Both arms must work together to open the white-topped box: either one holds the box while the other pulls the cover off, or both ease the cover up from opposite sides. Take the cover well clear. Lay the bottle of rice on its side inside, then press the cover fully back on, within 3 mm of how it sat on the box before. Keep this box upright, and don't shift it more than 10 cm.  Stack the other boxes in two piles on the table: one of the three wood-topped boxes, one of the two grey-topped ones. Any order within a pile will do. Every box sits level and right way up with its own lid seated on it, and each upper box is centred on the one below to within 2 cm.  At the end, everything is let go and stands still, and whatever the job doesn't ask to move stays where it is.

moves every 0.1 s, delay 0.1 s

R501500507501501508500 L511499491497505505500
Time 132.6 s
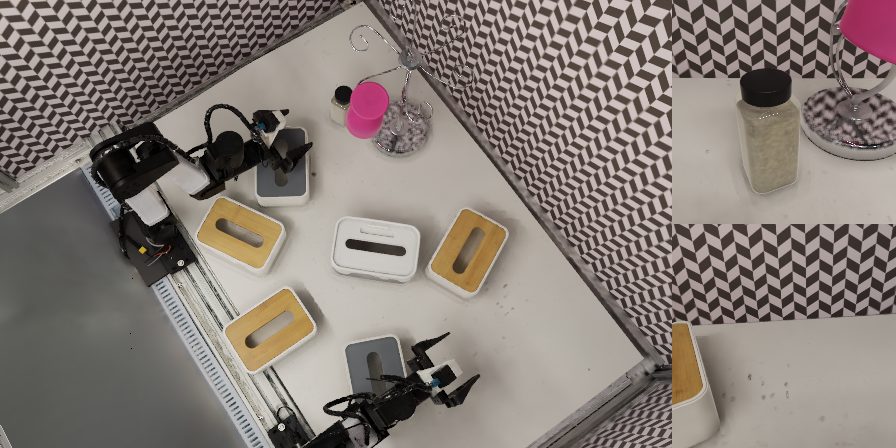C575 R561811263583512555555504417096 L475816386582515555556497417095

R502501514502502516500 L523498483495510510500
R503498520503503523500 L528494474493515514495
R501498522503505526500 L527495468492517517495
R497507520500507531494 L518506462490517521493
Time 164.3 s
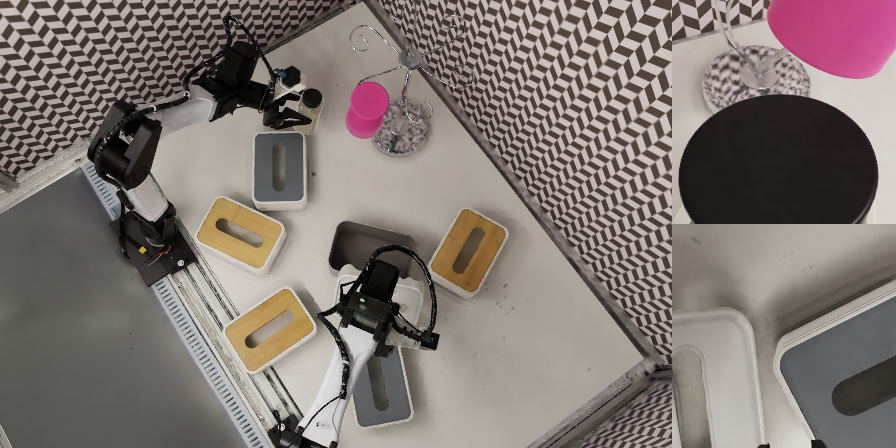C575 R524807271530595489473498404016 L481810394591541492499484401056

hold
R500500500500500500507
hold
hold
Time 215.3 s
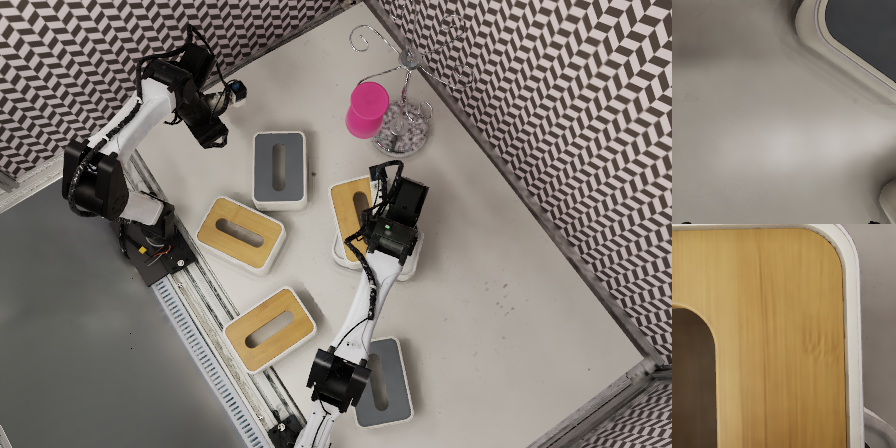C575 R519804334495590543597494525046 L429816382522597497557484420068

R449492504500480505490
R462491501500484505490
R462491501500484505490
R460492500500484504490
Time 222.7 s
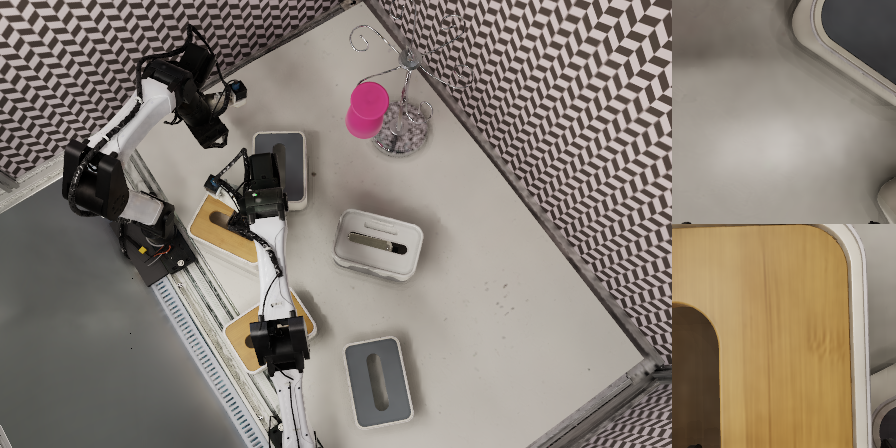C575 R445820338459589518544502590069 L429816382523597496557484419068

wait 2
R503483500504501500500
R505467499508501500500
R510456504510506501500
R515445509513510501500
R521447521514517501500
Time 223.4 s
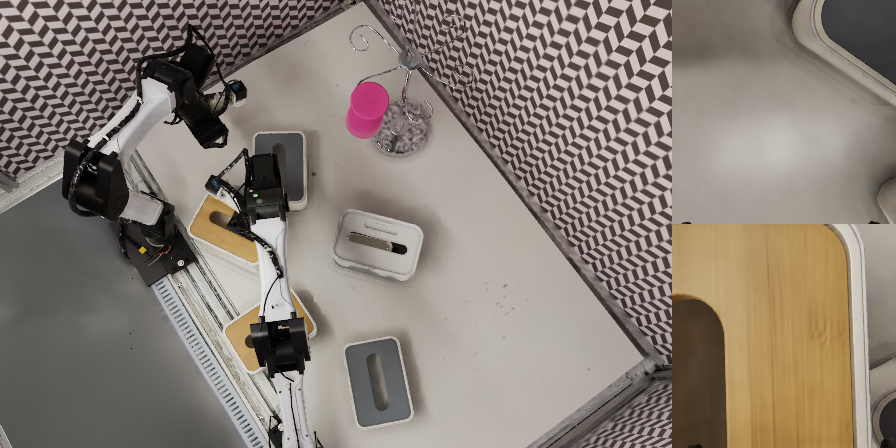C575 R446819338459589518544502590069 L429816382523597496557484419068

R526456529512523501500
R528468536511527502500
R529476538509529503500
R528489539508530503500
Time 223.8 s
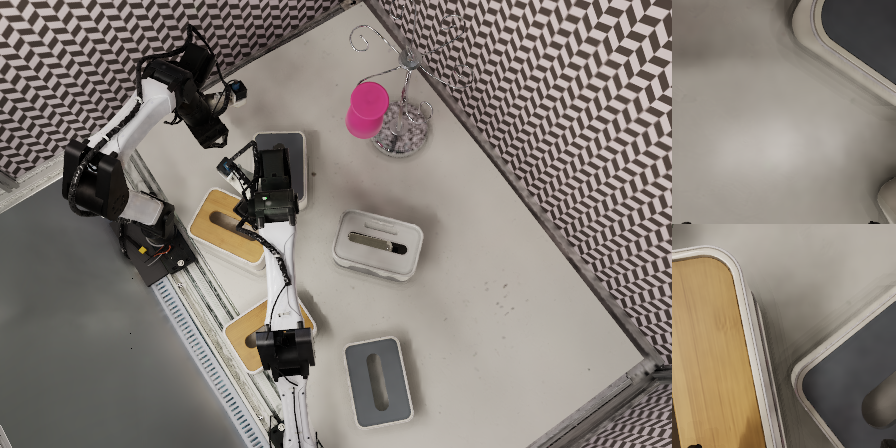C575 R452809344462587533559495581069 L429816382523597496557484419068

R528496540507531504500
R527506541506531504500
R527513542505532504500
R526517541506531504500
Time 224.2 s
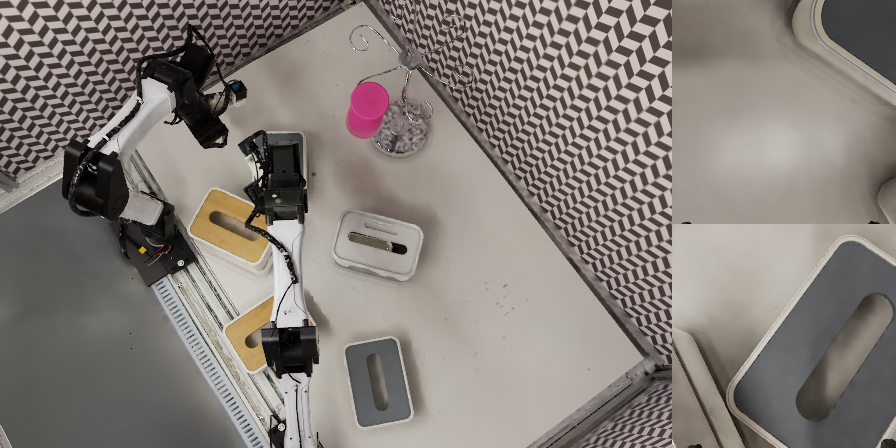C575 R460807353470584545579495561069 L429816382523597496557484419068

R524515538507529503500
R519508531507524503500
R517508526506522502500
R515510522505520502500
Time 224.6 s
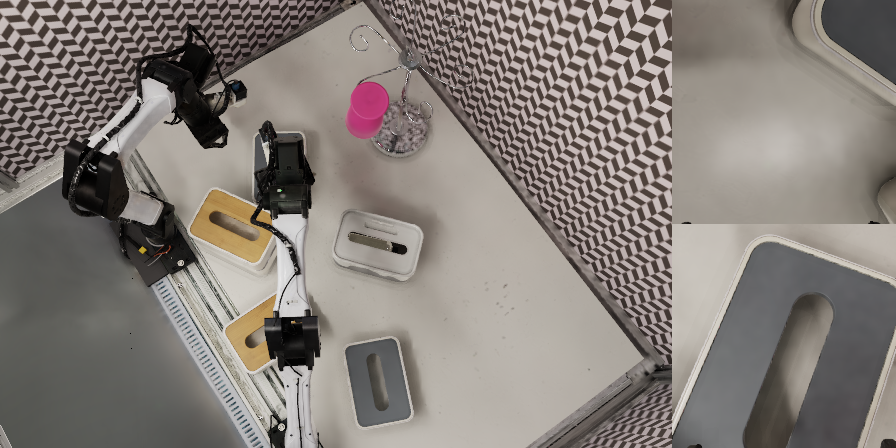C575 R466815363481583553593497537069 L429816382523597496557484419068

R515510519505518501500
R513508517505516501500
R511507515505513500500
R511505513504514500500
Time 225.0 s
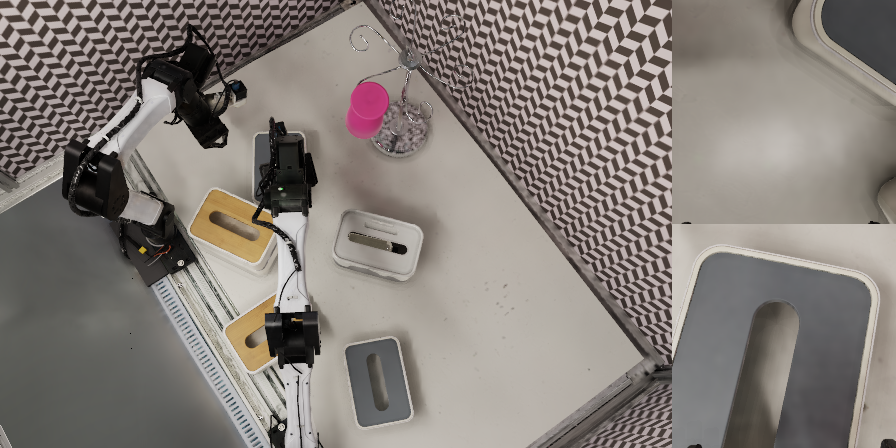C575 R469818366488582556597499523069 L429816382523597496557484419068

R511506511504515500500
R512507510503516501500
R512506509503516501500
R510502509504513500500
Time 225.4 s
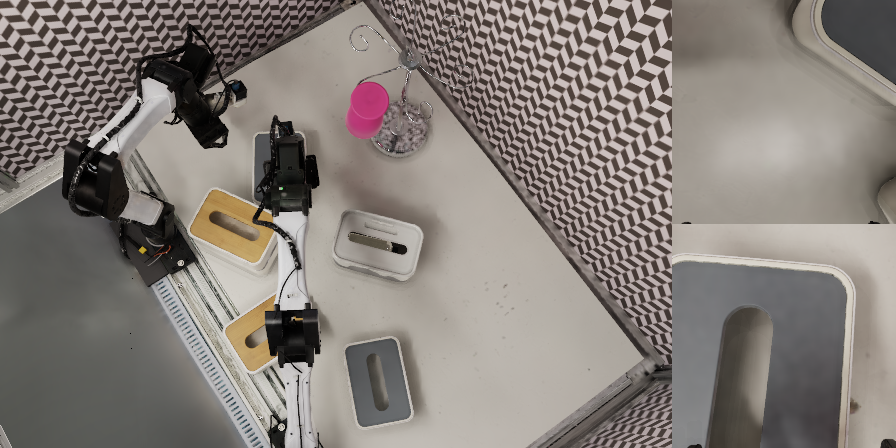C575 R471821367493582557599500512069 L429816382523597496557484419068

R507501508504510500500
R505501507504507499500
R504500506503505499500
R503498506504504498500
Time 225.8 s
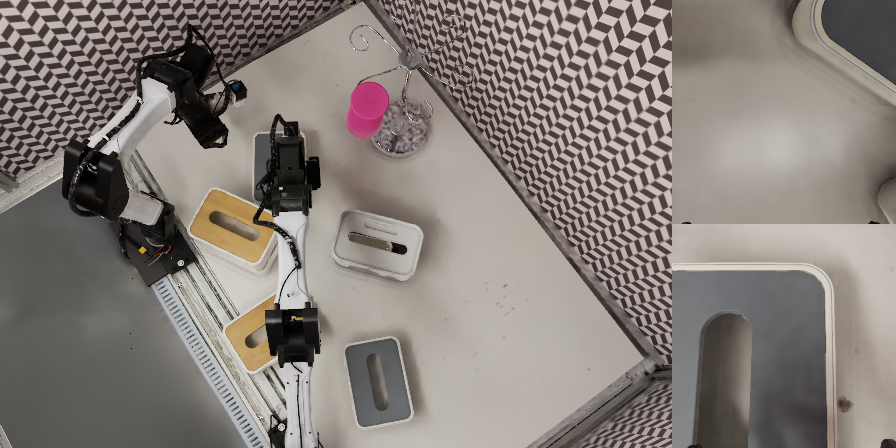C575 R473822368496582557600501505069 L429816382523597496557484419068

R503497507504503498500
R503498506503502499500
R501496504
R500497503
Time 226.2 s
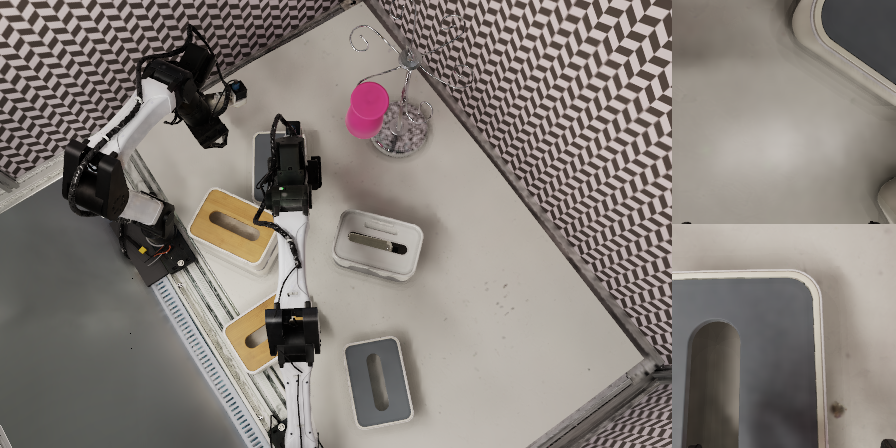C575 R474822369499581559600500502069 L429816382523597496557484419068

R500498502
R499498501
hold
hold
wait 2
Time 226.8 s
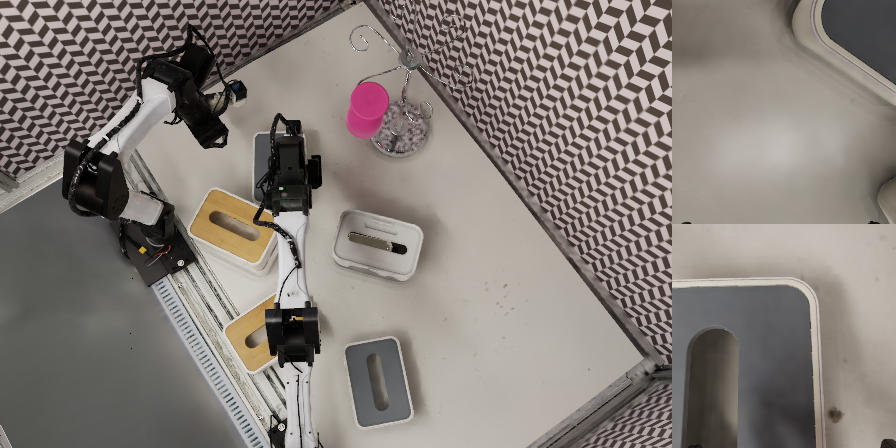C575 R474821369499580560600500502069 L429816382523597496557484419068

hold
R497511501498500500500
R496520503497501500500
R496521502496501500500
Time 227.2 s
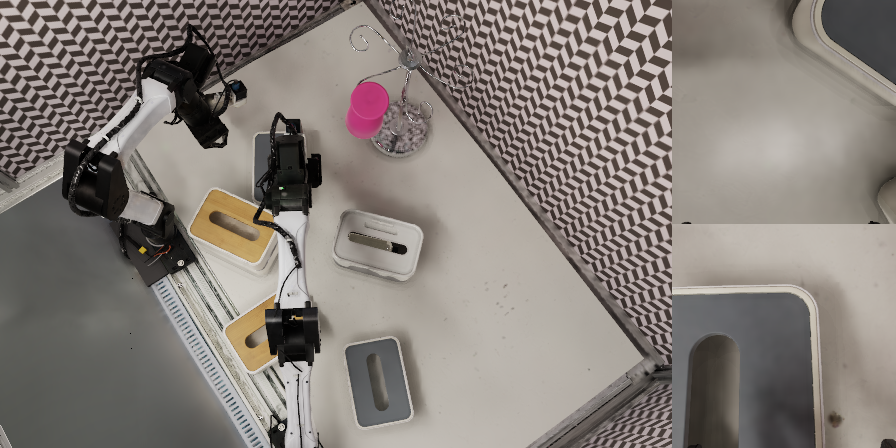C575 R474822371499579561600500501069 L429816382523597496557484419068

R496523500496500500500
R497519498496500499500
R497515499
R497514500
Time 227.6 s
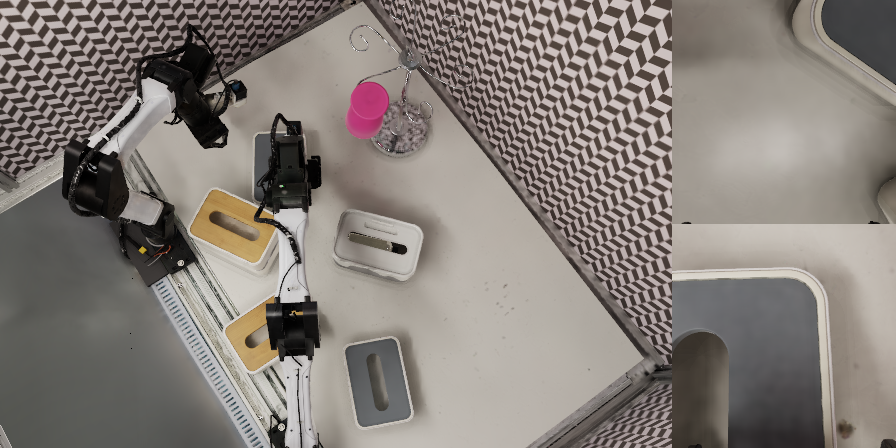C575 R474828371500581558600500501069 L429816382523597496557484419068

R497510500
R497508501499500500500
R497507502
R498509502
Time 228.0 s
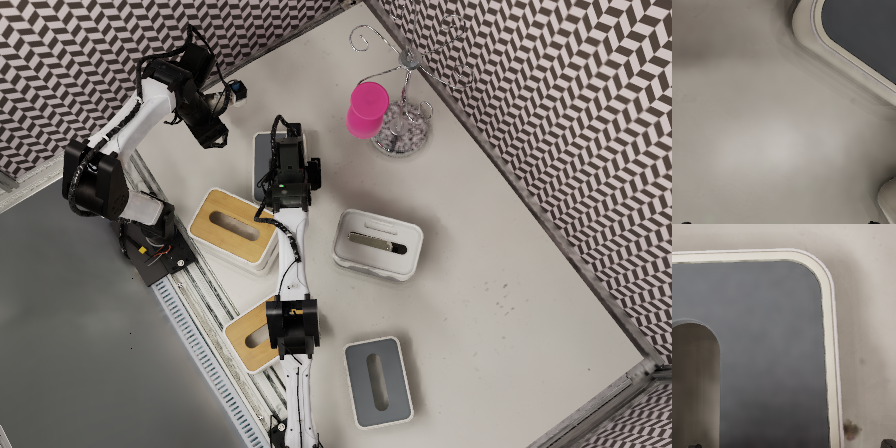C575 R473832371500582557600500501069 L429816382523597496557484419068

R498510501499500500500
R498509501
R498508501
R498504501
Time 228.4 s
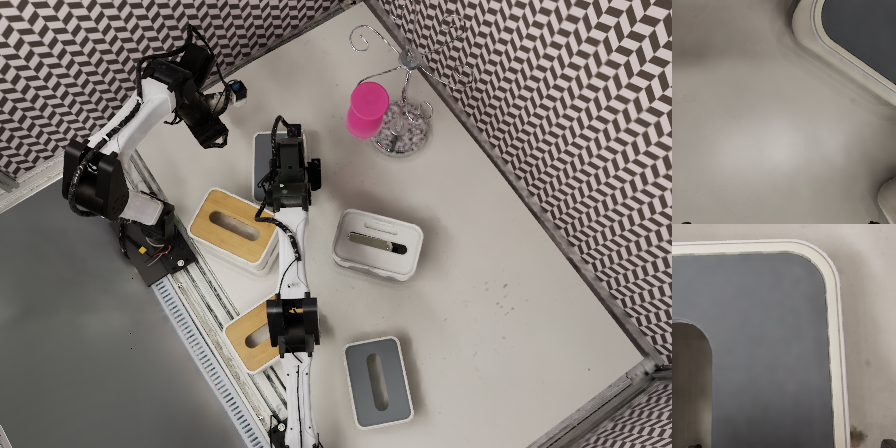C575 R473834371500583556600500501069 L429816382523597496557484419068

R498501501
R498500501
R498500501
R498500501
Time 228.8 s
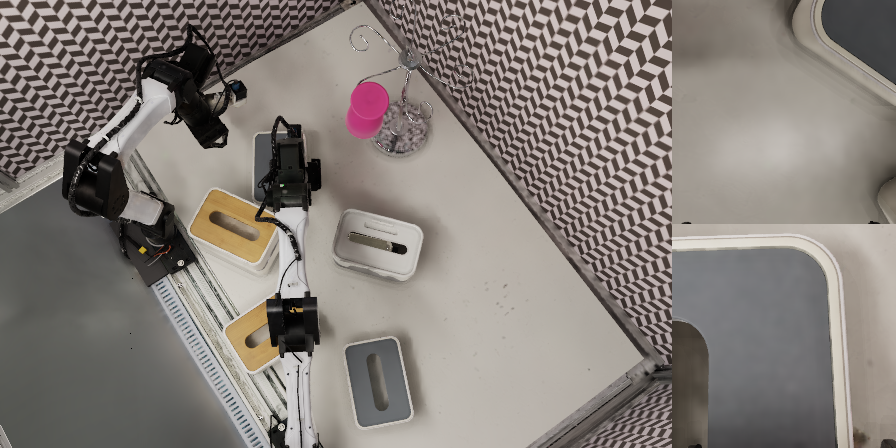C575 R473835372500583556600500501069 L429816382523597496557484419068

R498501500500500500460
R498501500499500500460
R498501500499500500460
R499501500499499500460
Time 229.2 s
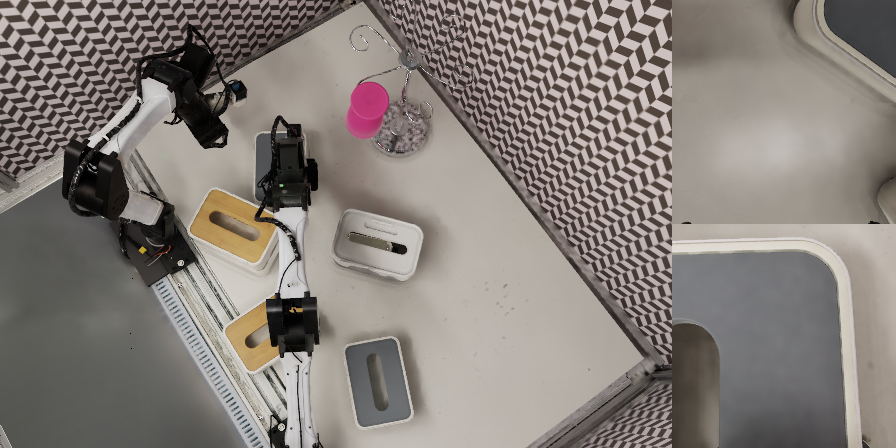C575 R473835372500583556600500500046 L429816382523597496557484419068

R499501498499499500460
R499501498499499500460
R499501498
R499501498
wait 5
R503484498502500499490
R507467497504499500490
R521450491506497500490
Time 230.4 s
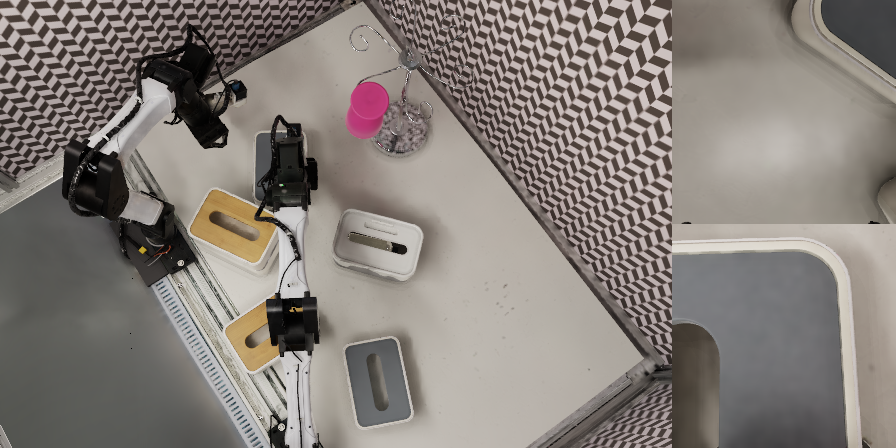C575 R473835372500583556600500501046 L429816382523597496557484419068

R534432486508496500490
R530434490509496500490
R541422492513497500490
R528434498513497500490
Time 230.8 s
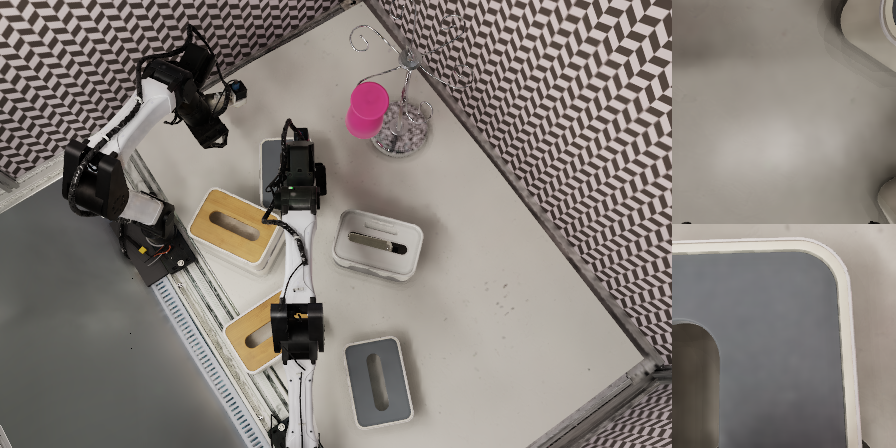C575 R479829366499584554600499504046 L429816382523597496557484419068

R530433490513495500490
R535429483513493500490
R542424473514492499490
R534428483515494499490
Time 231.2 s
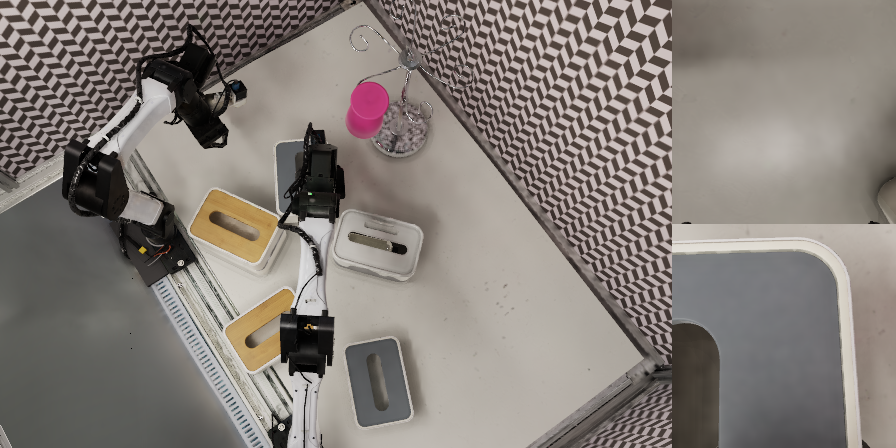C575 R489820360497584555600499507046 L429816382523597496557484419068

R530432484515495499490
R526441484514495498490
R525450477512494498490
R519454483512494499490
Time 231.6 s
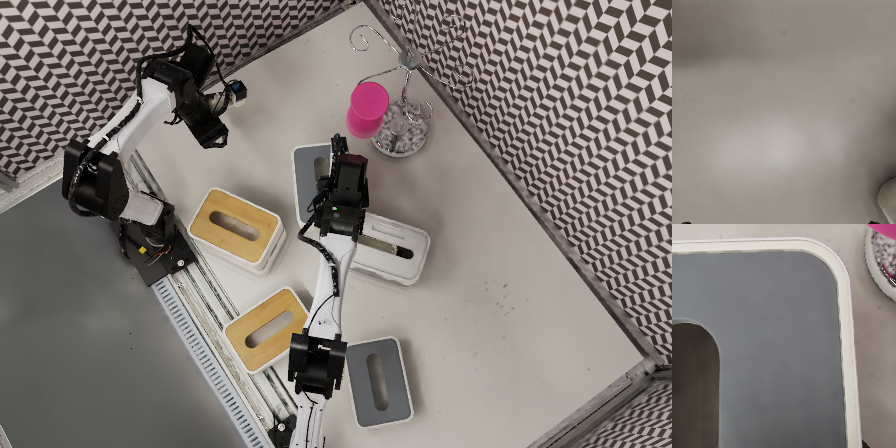C575 R499809354497581559600498509046 L429816382523597496557484419068

R522450482513495498490
R523448479514495498490
R524449472513495497490
R519451479513495498490
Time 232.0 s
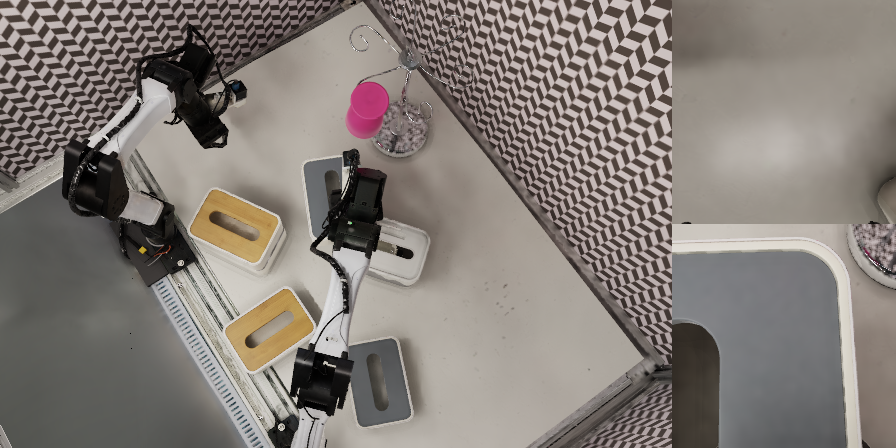C575 R506805344495581558599497513046 L429816382523597496557484419068

R519454478513495497490
R517460474512494497490
R519465465510494497490
R516464474511495498490
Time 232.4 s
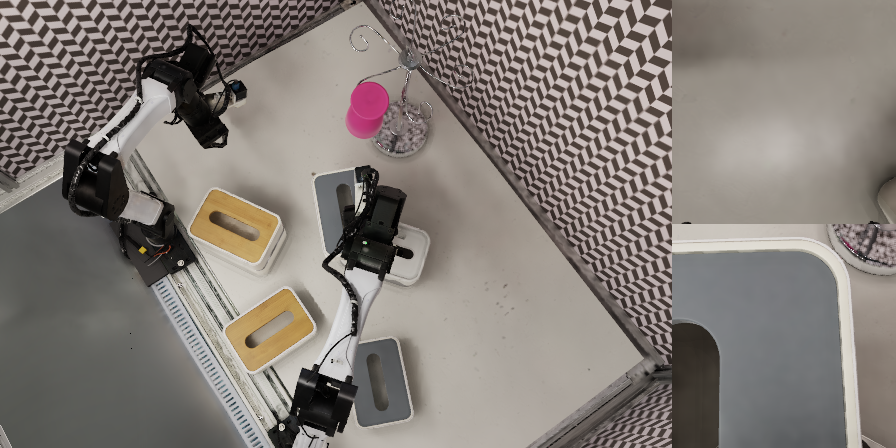C575 R512800335494580560599495516046 L429816382523597496557484419068

R516465473511496497490
R513469469510495498490
R513475462509495498490
R511474472509495498490
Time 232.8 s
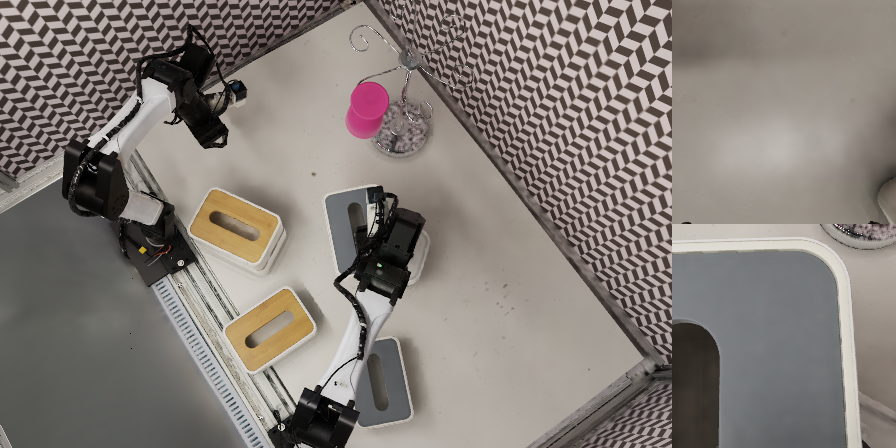C575 R518798325494579561598494518046 L429816382523597496557484419068

R511477470508496498490
R508481469507495498490
R508487460506495499490
R507484469506496498490
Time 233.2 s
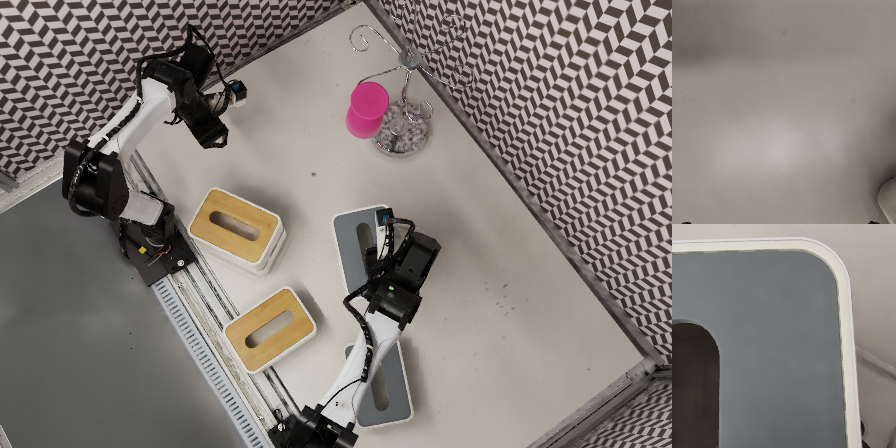C575 R522799314494580560598493519046 L429816382523597496557484419068

R506486469506497499490
R503490468506496499490
R502496461504496500490
R502492469505497500490
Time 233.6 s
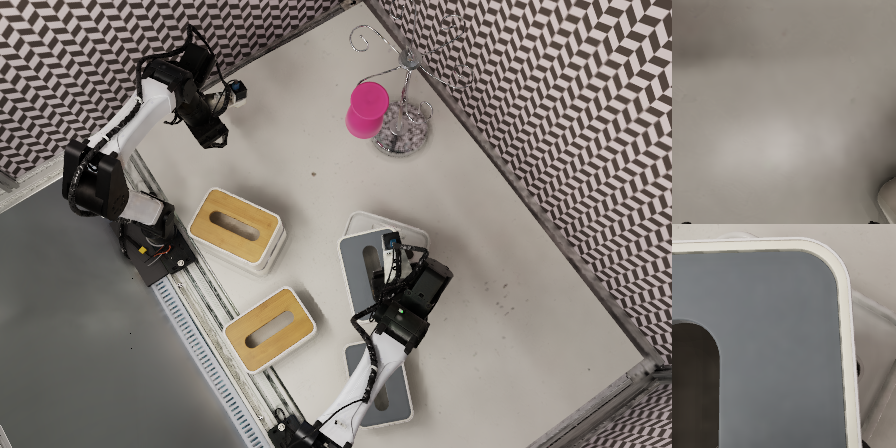C575 R525801303493581559598493520046 L429816382523597496557484419068

R502492470505497500490
R499495469505497501490
R497500462503497502490
R498497469504498501490
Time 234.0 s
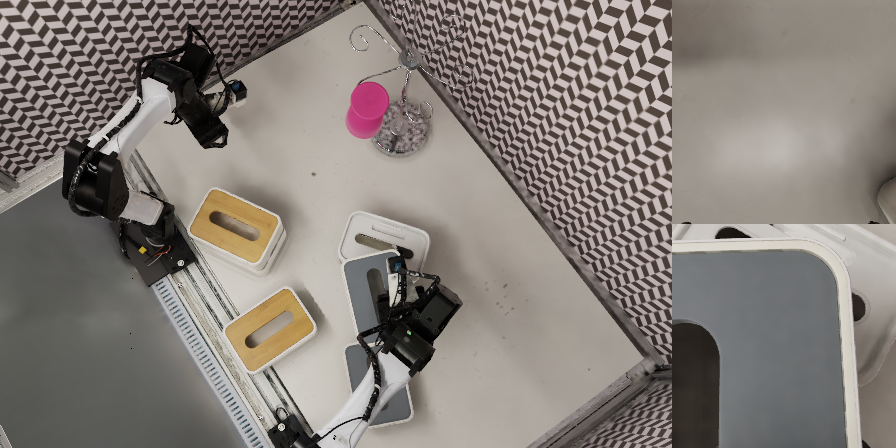C575 R527805292493582556598495520046 L429816382523597496557484419068

R496497469504497501490
R494499468505497501490
R494503462504498502490
R495499470504498502490
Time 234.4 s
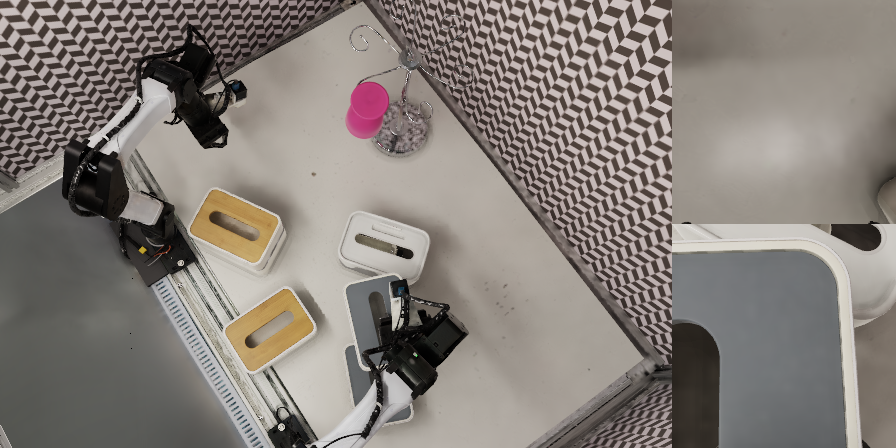C575 R528809281492584554598497520046 L429816382523597496557484419068

R493498471505498501490
R492499469506498500490
R491502463505499501490
R492499470505499500490
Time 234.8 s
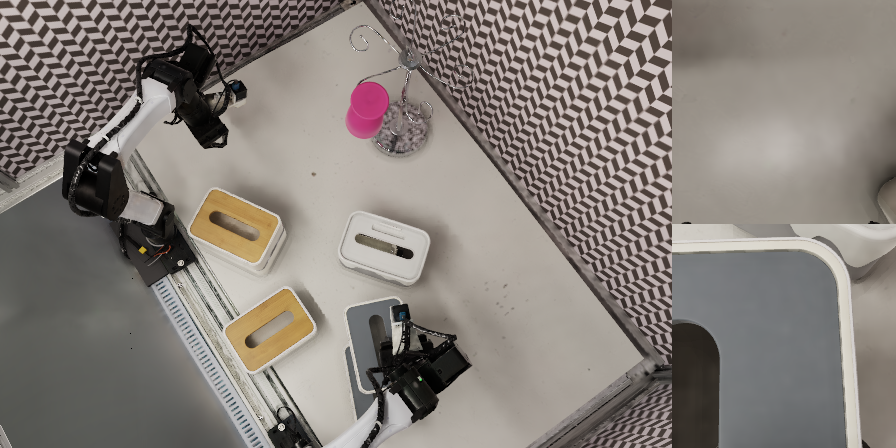C575 R528812272491584553598498519046 L429816382523597496557484419068

R493496477507498498490
R493494481508498497490
R495492482508499496490
R496491485508499496490
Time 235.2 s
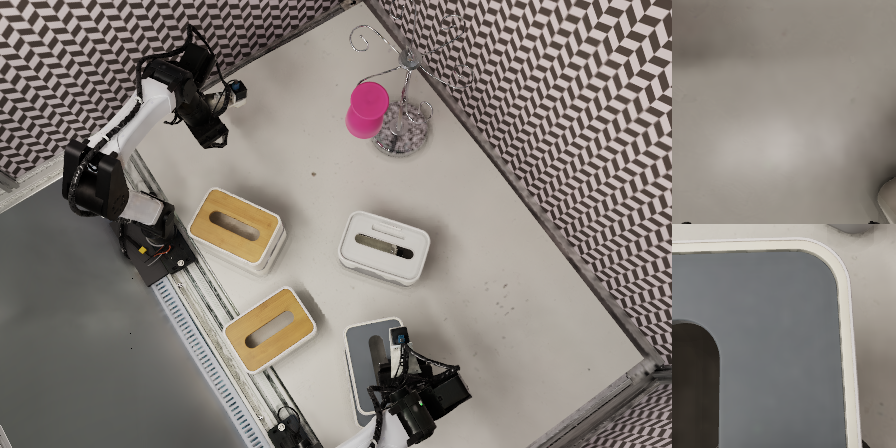C575 R528815261494584553598496517046 L429816382523597496557484419068

R495492489508499497490
R494493491507499498490
R494493493507499498490
R494492494507499498490
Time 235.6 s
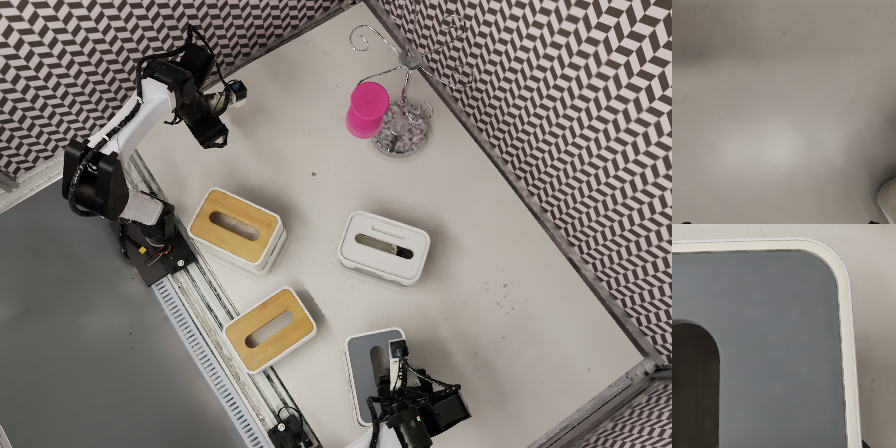C575 R529815256497584555598492517046 L429816382523597496557484419068

R494492494507499498490
R494492494507499498490
R494492497506499499490
R494492500506499500490
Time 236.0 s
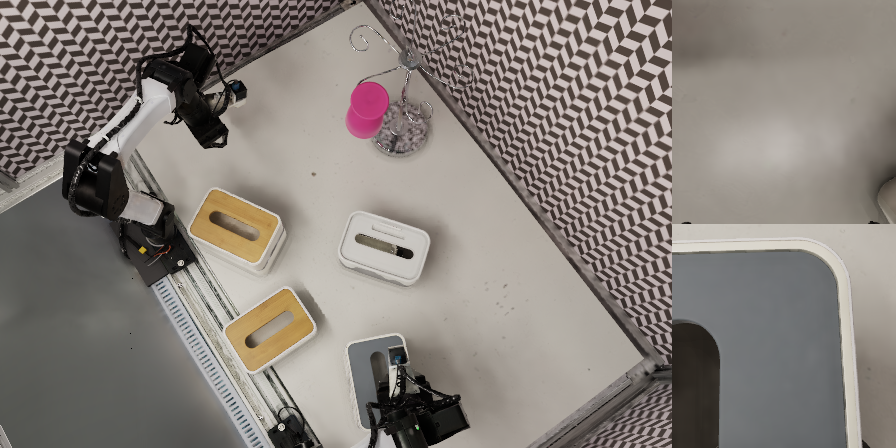C575 R529815254500583556598489517046 L429816382523597496557484419068

R493491502506499501490
R494491502506500501490
R494491502506500501490
R494491502506500501490
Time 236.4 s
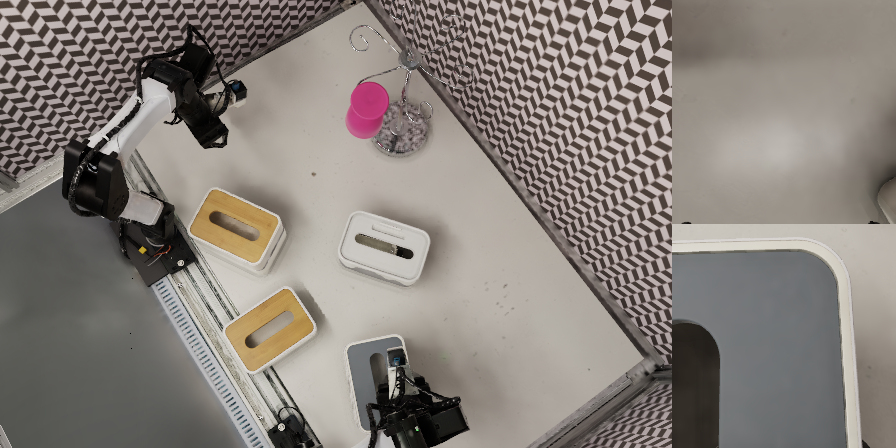C575 R529815253500583556598489518046 L429816382523597496557484419068

R495493502505500501490
R495496502503500501490
R497499501
hold
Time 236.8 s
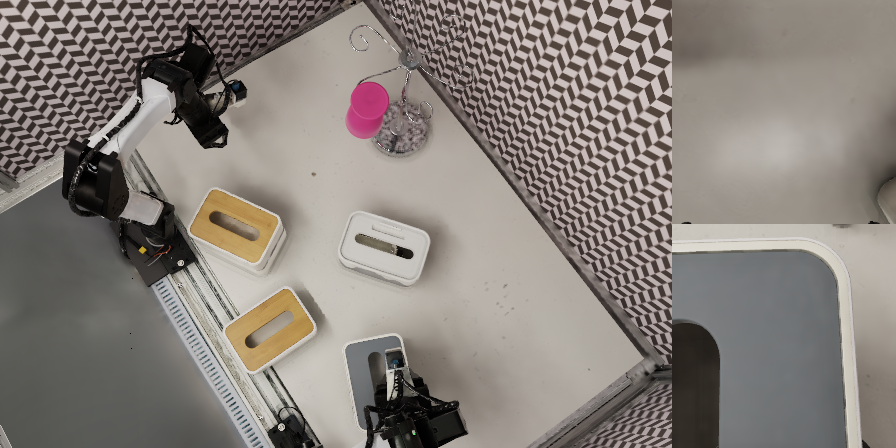C575 R528813253499580560598488517046 L429816382523597496557484419068

hold
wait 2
R501506500499500503490
R501511500498500505490
R501512500498500505490
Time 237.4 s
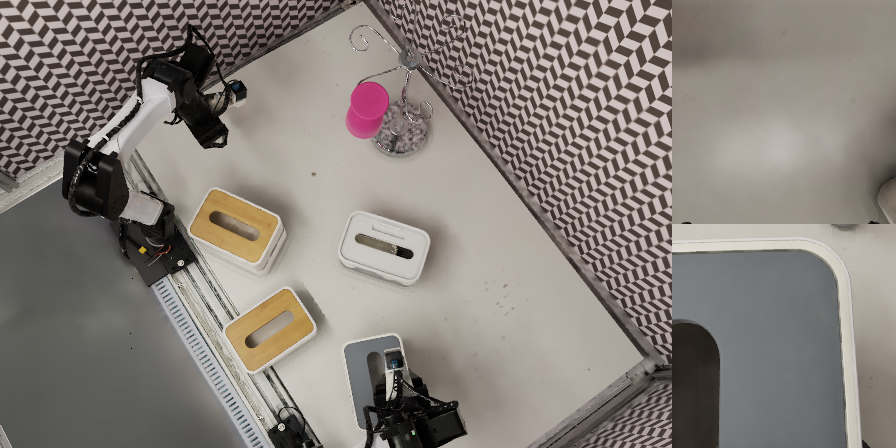C575 R527813254499580560598488517046 L429816382523597496557484419068

R501513500497500506490
R501512500498500505490
R502512500497500506490
R502511500498500505490
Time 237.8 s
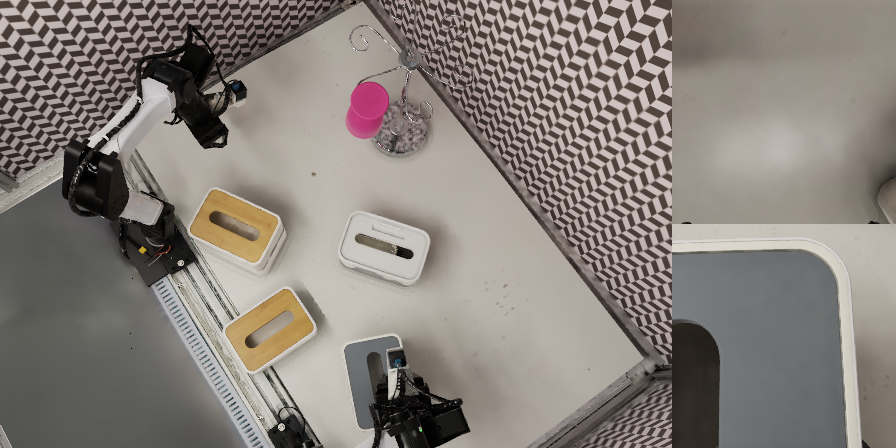C575 R527816253495581559598494517046 L429816382523597496557484419068

R501511500498500505490
R502510500498500504490
R501509500498500504490
R501509500498500504490
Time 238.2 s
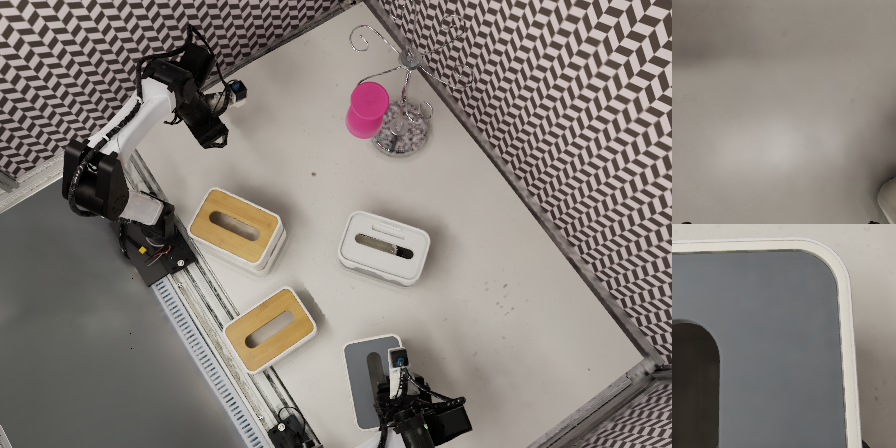C575 R527819253491581558599499517046 L429816382523597496557484419068

R502507500498500503490
R501507500
R501507500
R502507499498500502524
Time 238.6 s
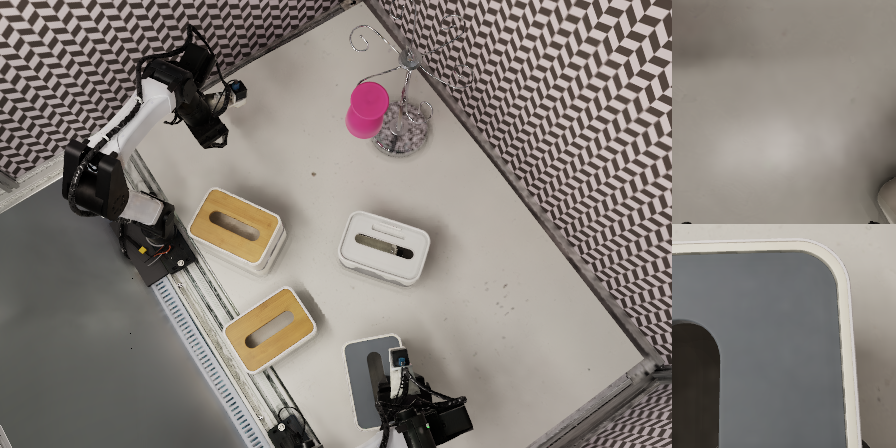C575 R527819254490581557599500517046 L429816382523597496557484419068

R501506499498500502524
R501505499498500501522
hold
R502499499
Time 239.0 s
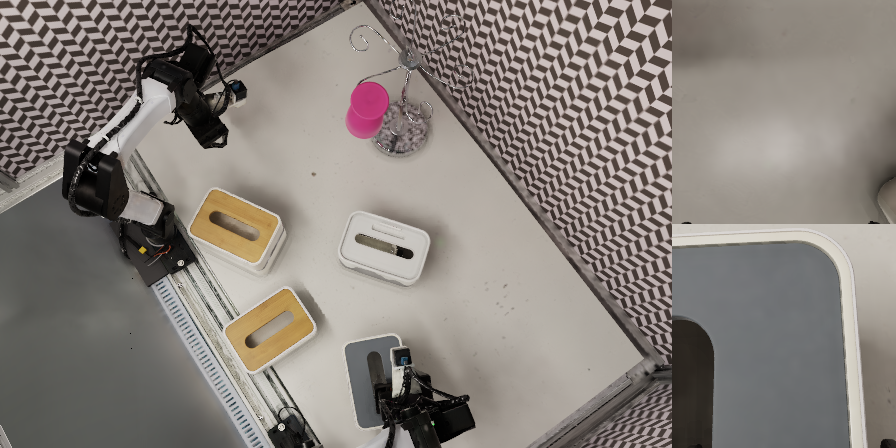C575 R527821254487581557598504517068 L429816382523597496557484419068

R502499499
R501499499
R501499499
R501499498
R501499498
hold
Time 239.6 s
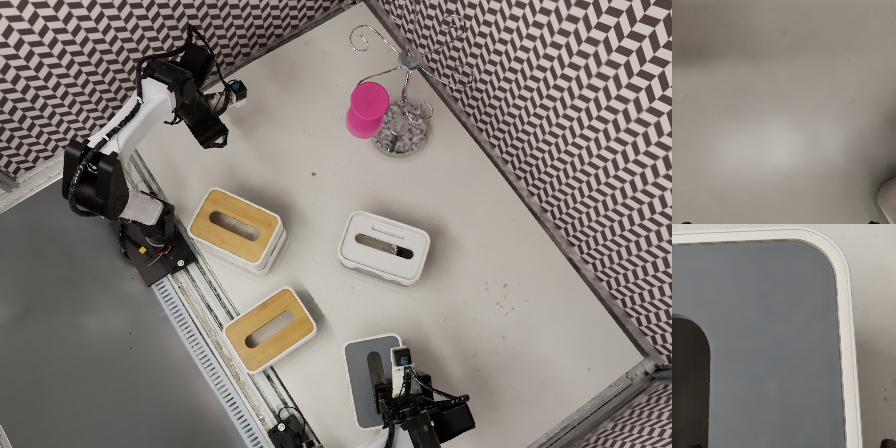C575 R527821254488582556599502517068 L429816382523597496557484419068

hold
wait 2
R500492499502501496500 L507495488
R501483498503501492500 L514489476501501500500
R501478497504502489500 L518485467502502500500
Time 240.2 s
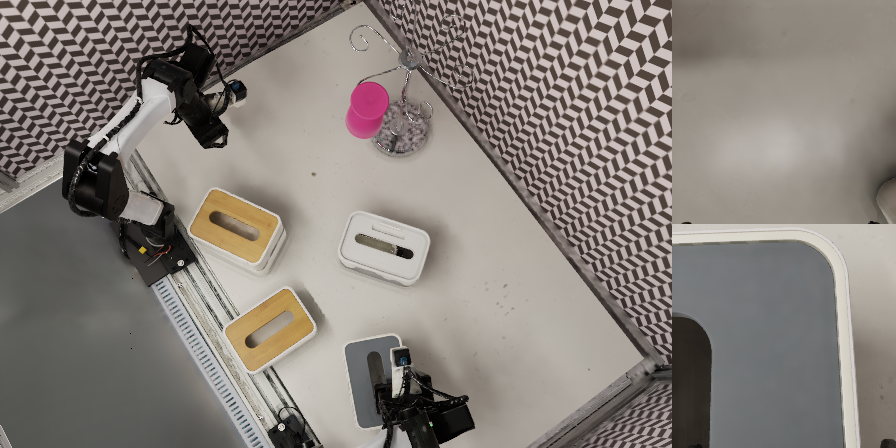C575 R528820253489582556599501517068 L429816382523597496557484420068

R501478496504502489500 L517484461
R501480495504502490500 L513487459500499501500
R501482495503503491500 L511490457499498501500
R500488496502502494500 L507494468499497502500
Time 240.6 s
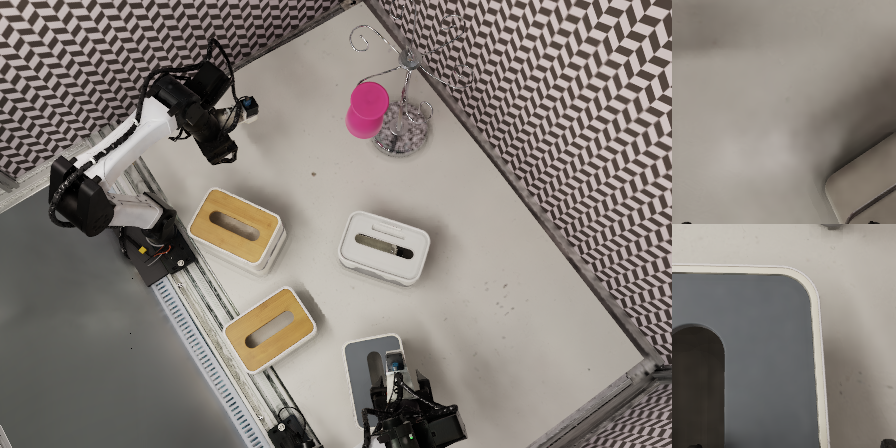C575 R528812253502579561598486515068 L436810371524597498552485416068

R499489497501501497500 L506494469499497502500
R500489498 L507494467499497502500
R500485499 L510492461
R502484500 L507493470500497500500
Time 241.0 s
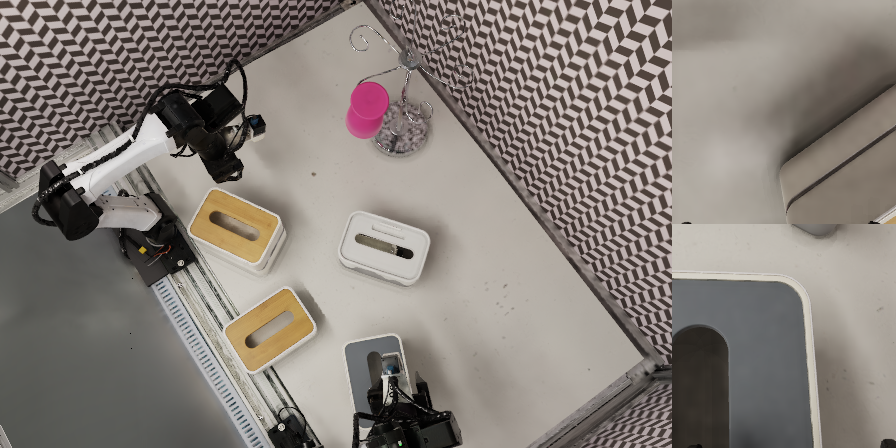C575 R528808252508578562597480513068 L440807360524597497550485415068

R502485500 L507493472499495500500
R501488499 L509492471499495500500
R501487499 L514490463499497500500
R502489500 L511490473500496499500
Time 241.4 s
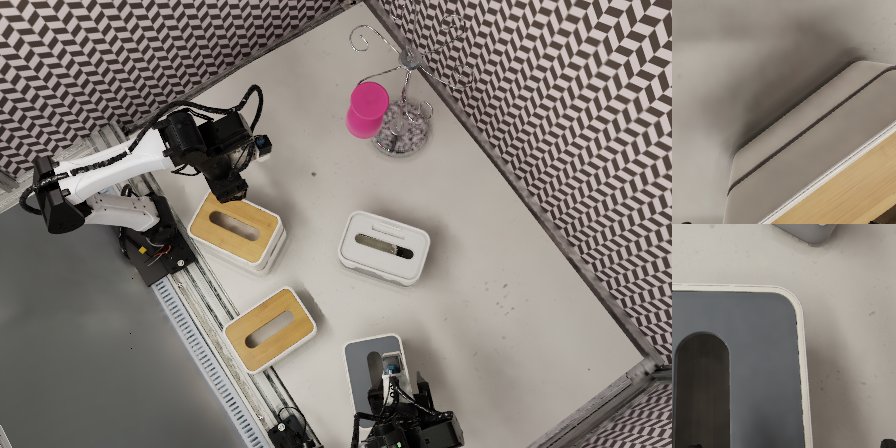C575 R528803252508578562597480513068 L444805347523597494547484413068

R502491500 L513490475500494499500
R502494500 L515491474500493499500
R502493500 L520491466500495499500
R503494500 L517493475500494499500
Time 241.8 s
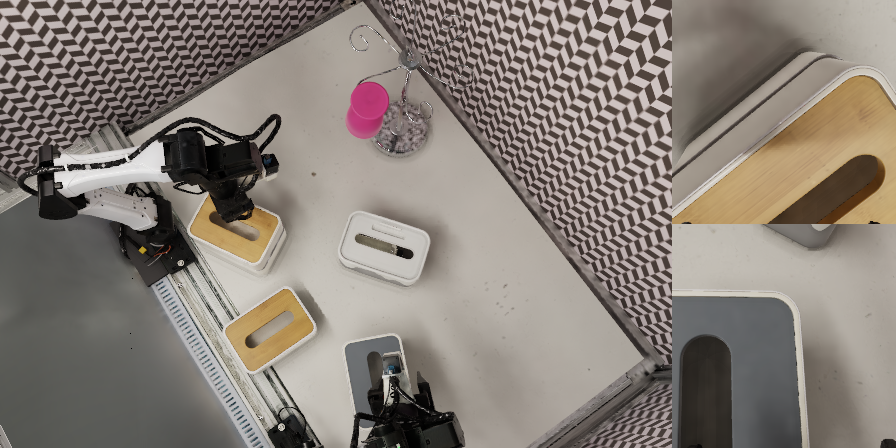C575 R528801252508578562597480513068 L448802336523597493546482413068

R503495500 L519496477501492499500
R503497500 L522497475501492498500
R503497500 L527496467501494497500
R504497501 L523496475501494497500
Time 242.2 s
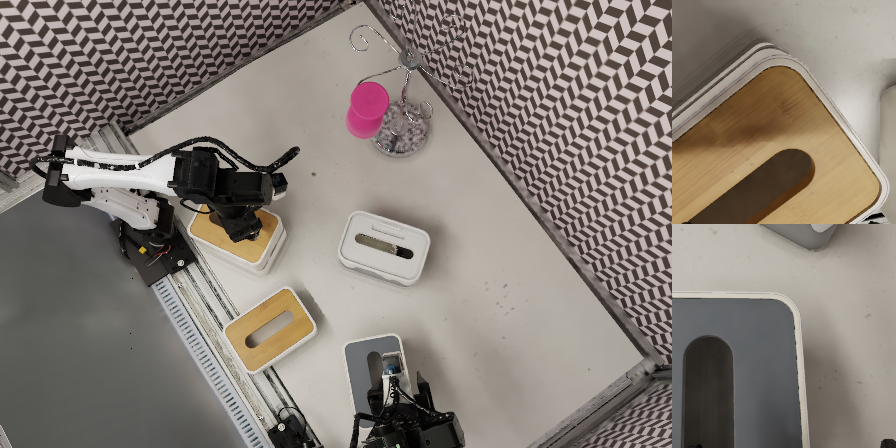C575 R528801252508578562597480513069 L451802327521597492548483414068

R504497501 L523497474501493496500
R503498501 L523499471500493496500
L525501464500494496500
L522501472500495496500
